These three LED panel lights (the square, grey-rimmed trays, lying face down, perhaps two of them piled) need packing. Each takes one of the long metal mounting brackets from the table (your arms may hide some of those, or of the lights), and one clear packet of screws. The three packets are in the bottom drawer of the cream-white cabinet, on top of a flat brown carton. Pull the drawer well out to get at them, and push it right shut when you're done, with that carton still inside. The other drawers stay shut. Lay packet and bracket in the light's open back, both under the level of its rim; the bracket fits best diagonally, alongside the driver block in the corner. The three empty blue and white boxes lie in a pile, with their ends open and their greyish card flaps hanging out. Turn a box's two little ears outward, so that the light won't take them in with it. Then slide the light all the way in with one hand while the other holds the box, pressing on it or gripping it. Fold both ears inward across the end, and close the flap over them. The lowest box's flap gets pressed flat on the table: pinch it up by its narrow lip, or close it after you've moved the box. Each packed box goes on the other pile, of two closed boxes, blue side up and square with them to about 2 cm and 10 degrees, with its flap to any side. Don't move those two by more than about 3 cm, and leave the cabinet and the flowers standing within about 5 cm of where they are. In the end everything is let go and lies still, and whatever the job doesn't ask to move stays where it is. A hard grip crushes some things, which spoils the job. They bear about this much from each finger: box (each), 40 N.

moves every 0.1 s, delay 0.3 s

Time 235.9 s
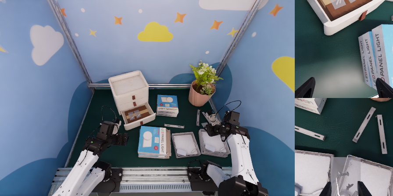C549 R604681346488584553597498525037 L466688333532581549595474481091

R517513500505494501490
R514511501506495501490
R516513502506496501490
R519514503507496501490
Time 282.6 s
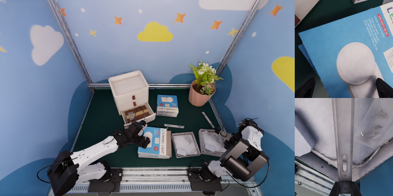C549 R636702322500600500578500563018 L501698334547581534581474448092

L465544479489499520500
R498507501 L465544479489499520500
R497512501 L465544479489499520500
R498513501 L465544479488499520500
R501513503 L465545479488499520500
R503512505 L465544479489499520500
R503513504502501499490 L465544479489499520500
R503510504 L465544479489499520500
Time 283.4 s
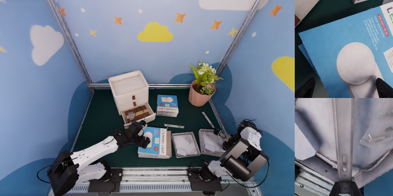C549 R634705321498600499578502563018 L501698334547581534581474448092

R504509505 L465544479488499520500
R504510505 L465544479489499520500
R503512504 L465544479489499520500
R503513504 L465544479489499520500
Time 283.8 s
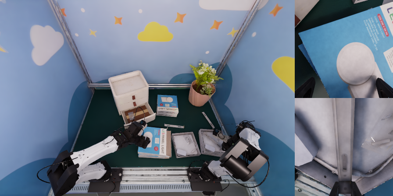C549 R634707321498600500578501563018 L501698334547581534581474448092

R503510504 L465544479489499520500
R503507504 L465544479489499520500
R503505504 L465544479488499520500
R502505503 L465545479488499520500
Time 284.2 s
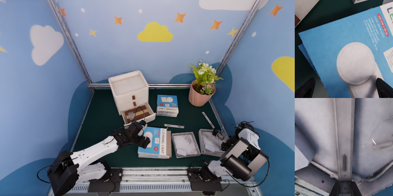C549 R634710321498600500578501563018 L501698334547581534581474448092

R502505503 L465544479489499520500
R502505502 L465544479489499520500
R502504502 L465544479489499520500
R501502501 L465544479488499520500
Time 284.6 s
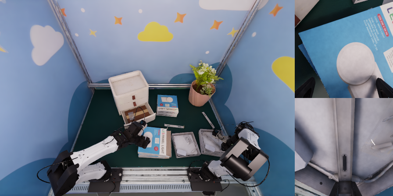C549 R634710321499600500578501563018 L501698334547581534581474448092

L465544479489499520500
L465544479489499520500
L465544479489499520500
R500500500500501500514 L465544479488499520500
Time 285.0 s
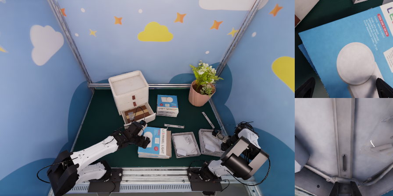C549 R635711322499600500578501563018 L501698334547581534581474448092

R500500500500501500512 L465544479489499520500
R500500500500501500510 L465544479489499520500
L465544479489499520500
L465544479488499520500
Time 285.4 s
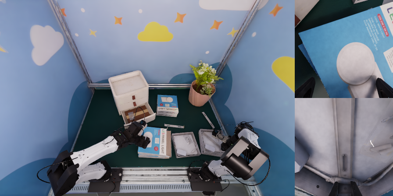C549 R635711322499600501578500563029 L501698334547581534581474448092

L465544479488499520500
R498486498498501501500 L465544479489499520500
R496471496497501502500 L465544479489499520500
R501468501499506501500 L465544479489499520500
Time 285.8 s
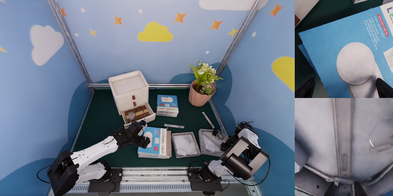C549 R635711322499600501578500562029 L501698334547581534581474448092

R506472506501510499500 L465544479489499520500
R506482507500517499500 L465544479489499520500
R507489508500522500500 L465544479489499520500
R509492512499526500500 L465544479488499520500
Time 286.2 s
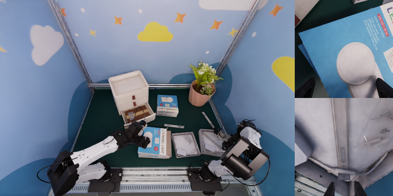C549 R636705323499600500581501559029 L501698334547581534581474448092

R510494514499528500500 L465544479488499520500
R511494516500528499500 L465544479489499520500
R512493516500528499500 L465544479489499520500
R509493512500520499500 L465544479489499520500
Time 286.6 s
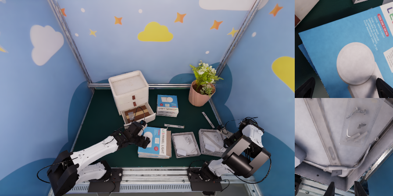C549 R638704325498600500592502538029 L501698334547581534581474448092

R509493512500517499500 L465544479488499520500
R507493512500514499500 L465544479489499520500
R508494512500513499500 L465544479489499520500
R506494510500510499500 L465544479489499520500
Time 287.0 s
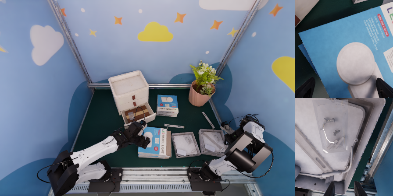C549 R641703329498600500599502516029 L501698334547581534581474448092

R505494509500509499500 L465544479489499520500
R506493509500510499500 L465544479489499520500
R507493511500510498500 L465544479489499520500
R507494511500511499500 L465545479488499520500
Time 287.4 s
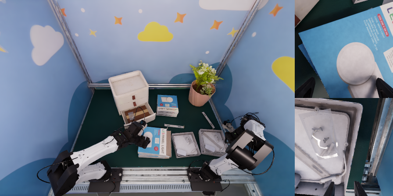C549 R643703331498600499600502503029 L501698334547581534581474448092

R505494508500507499500 L465545479488499520500
R503494506500504499500 L465544479489499520500
R502494504 L465544479489499520500
R502494504 L465544479489499520500
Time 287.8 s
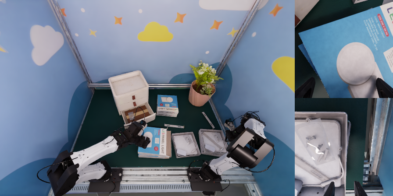C549 R645703333498600499600502493029 L501698334547581534581474448092

R502494504 L465544479488499520500
R502494504 L465544479489499520500
R501495503 L465544479489499520500
R500497502 L465544479489499520500
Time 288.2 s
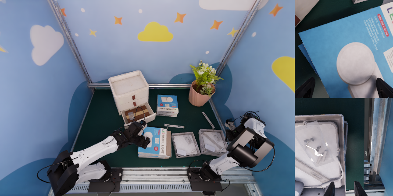C549 R645703333498600499600502491029 L501698334547581534581474448092

L465544479489499520500
L465544479489499520500
L465544479489499520500
L465545479488499520500
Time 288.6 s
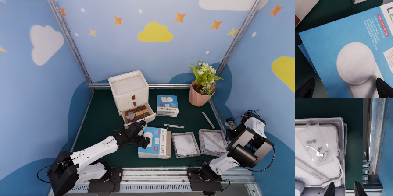C549 R645702334499600500600501492029 L501698334547581534581474448092

R501503500 L465545479488499520500
R501506500 L465544479489499520500
R501509500500499499500 L465544479489499519500
R501511501 L465544479489499520500
R501513501 L465545479488499520500
R500515500 L465545479488499520500
R500516499 L465544479489499520500
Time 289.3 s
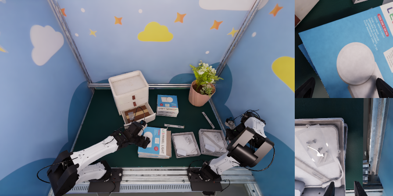C549 R645703335499600500600501492029 L501698334548581534581474448092

R500516499 L465544479489499520500
R500515499500498499500 L465544479489499520500
R500512499 L465544479488499520500
R500512499 L465544479489499520500
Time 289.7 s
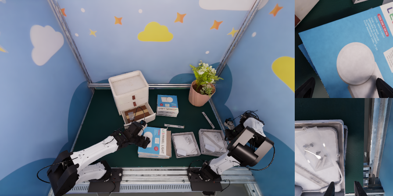C549 R645706335499600500600501492029 L501698334548581534581474448092

R500513499 L465544479489499520500
R500515498 L465544479489499520500
R499516498 L465544479488499520500
R500512499 L465544479489499520500
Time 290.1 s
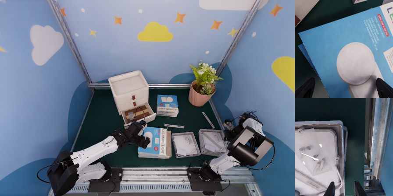C549 R645707335499600500600501492029 L501698334548581534581474448092

R500509499 L465544479489499520500
R500507499 L465544479489499520500
R500506498 L465544479488499520500
R499506498 L465544479488499520500
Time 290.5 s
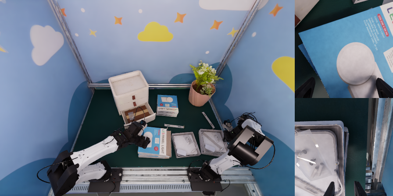C549 R645710335499600500600501492029 L501698334547581534581474448092

R499506498 L465544479489499520500
R499505498 L465544479489499519500
R500503499 L465544479489499520500
L465545479488499520500
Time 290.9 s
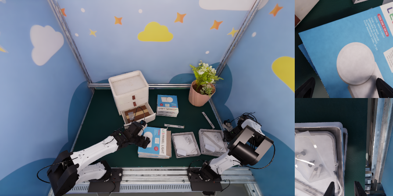C549 R645711335499600500600501492029 L501698334547581534581474448092

L465545479488499520500
L465544479489499520500
L465544479489499520500
L465544479489499520500
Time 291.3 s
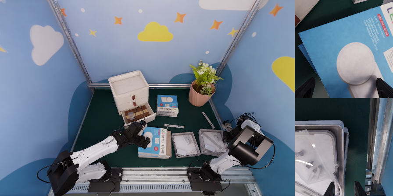C549 R645711335500600500600500493029 L501698334548581534581474448092

R499500499500501500472 L465546479488500520500
R499500499500501500472 L464547478488500521500
R495486496498501501490 L463548478487500522500
R492471493497501503500 L462549477487500523500
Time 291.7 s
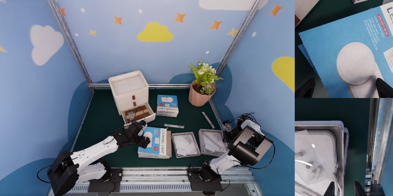C549 R645711335500600500600500494011 L501698334548581534581474448092

R492471493497501503500 L462549477487500523500
R487461495 L461550477486501523500
R483455496501502500499 L460552476486501524500
R477448496501503499499 L460553476485501525500
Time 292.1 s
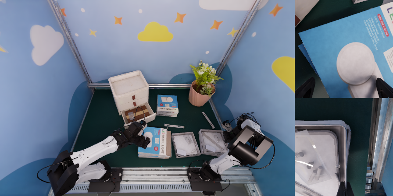C549 R644709334498600497600502494002 L501698334547581534581474448092

R474445495501504499499 L459555475485501525500
R480459494501504500499 L459554475485501525500
R486474493500504501499 L458555474485501525500
R492485493499504502499 L458555474485501525500
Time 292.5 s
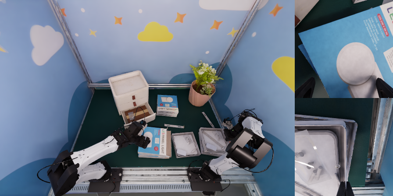C549 R640698334500600498600500495002 L502698334547582533581475447092

R495488496500504501499 L458554474485501525500
R496488498501503500499 L458554474485501525500
R497488499502503500499 L459554474485501525500
R498488500 L458555474485501525500
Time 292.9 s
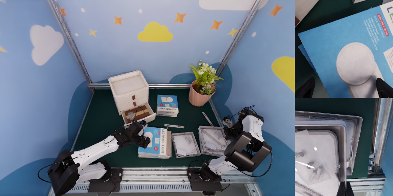C549 R637694332499600496600500494002 L502698334547582533581475447092

R498490501 L458555474485501525500
R498494501 L458555474485500524500
R498499500 L458555474485500524500
R498501501 L458555474485501524500
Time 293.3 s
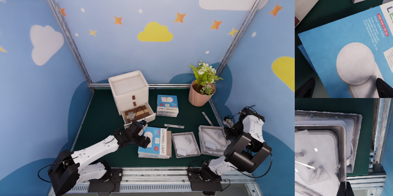C549 R637692332500600497600499491002 L502698334547582533581475447092

R499501502 L458555474485501524500
L459555473485501524500
R500500500 L500500500500500500500
hold
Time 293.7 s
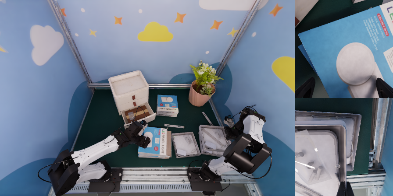C549 R636691332500600497600500491002 L502698334547582533581475447092

L497504499
L496506499
L496506499
R488494497500502499499 L492511497497500504500
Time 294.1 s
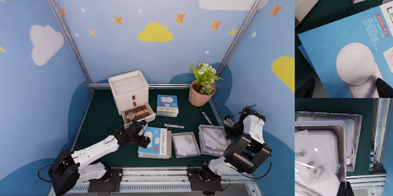C549 R636691332499600497600501491002 L502698334547582533581475447092

R475489495499505498499 L489516495496500507500
R463486492499506498499 L486521493494500509500
R457489488498506499499 L483526490493500511500
R457495485496507499499 L480531489492500513500
R458499485495508499499 L477535486490500515500
R460502486495507498499 L473540484489500517500
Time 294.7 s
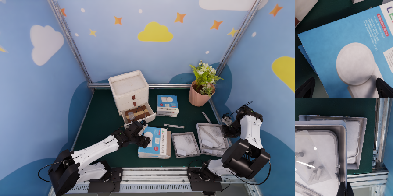C549 R627685332503600502599497489002 L502698334547582533581475447092

R462504486496506497499 L470543482488500518500
R463505487496506496499 L467546481488500520500
R463506487496507496499 L464551479486500522500
R467506489497508496499 L464551479486500522500
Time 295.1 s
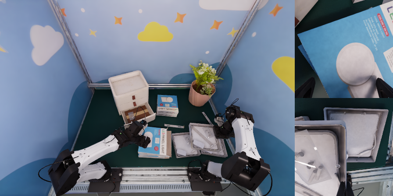C549 R610683329504600501599497489002 L502698334547582533581475447092

R473506490497509495499 L464551479487500522500
R480506492498510495499 L463550478487500522500
R490506496498509495499 L462550478487500522500
R493506497499508496499 L462550478487500522500
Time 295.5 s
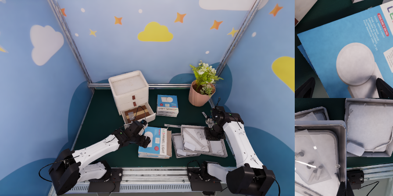C549 R599683326505600500599495489002 L502698335547582532581474447092

R494506498499506496499 L462550478487500522500
R492506498499503496499 L462550478487500522500
R494506498499502496499 L463550478487500522500
R495505499499502496499 L463550478487500522500
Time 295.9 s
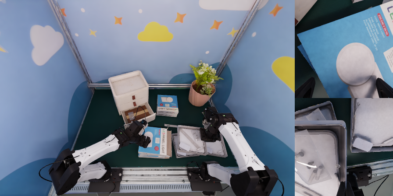C549 R593683325506600499598494484002 L502698335547582532581474447092

R496505499499503496499 L463550478487500522500
R495505500500502496499 L462550478487500522500
R496505501500502496499 L462550478487500522500
R499505502500502496499 L462550478487500522500
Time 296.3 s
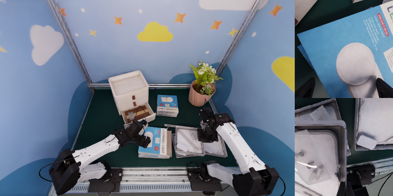C549 R590683324507600498598493484002 L502698335547582532581474447092

R502505502500502496499 L462550478487500522500
R503505503500501496499 L463550478487500522500
R504505503500501497499 L463550478487500522500
R504505503500500497499 L462550478487500522500
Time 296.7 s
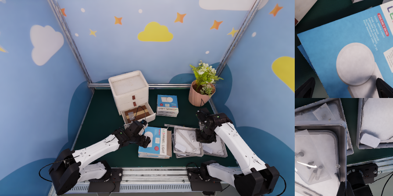C549 R588683323507600498598493483002 L502698335547582532581474447092

R504505503500500497499 L462550478487500522500
R504505503500500497499 L462550478487500522500
R503504504 L462550478487500522500
R501503504 L462550478487500522500
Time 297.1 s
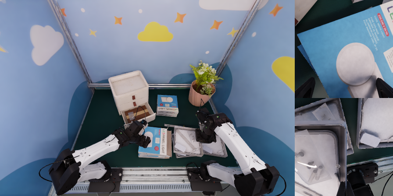C549 R588683323508600498598492483002 L502698335547582532581474447092

R500502504 L463550478487500522500
R499501502 L463550478487500522500
L462550478487500522500
L462550478487500522500
